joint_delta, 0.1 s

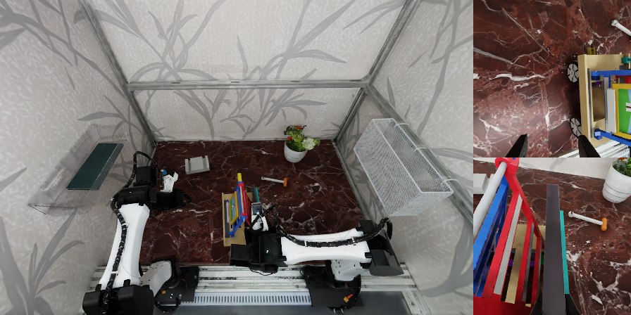R joints 87 91 69 -62 59 75, 158 -23 195, 86 1 -50, 8 -99 11, 14. L joints 8 61 61 -69 28 -3, 226 258 207, 38 -42 -82, 0 -89 45, 41. Camera -119 46 888, 64 1 -77, 0 -100 -1

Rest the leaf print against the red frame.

R504526495511506507486 L500500500500500500501
